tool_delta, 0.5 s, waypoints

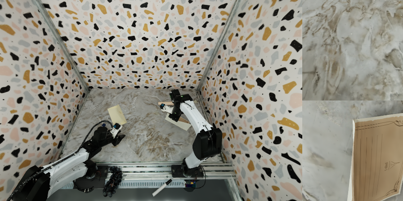R 170 714 433, 0 99 15, 52 -13 84, 1. L -203 806 351, 58 56 59, 74 -5 -67, 48. Camera 883, 1 77 64, 100 -1 0

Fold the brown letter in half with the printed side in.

R481532476509501530499 L541560531491521507501
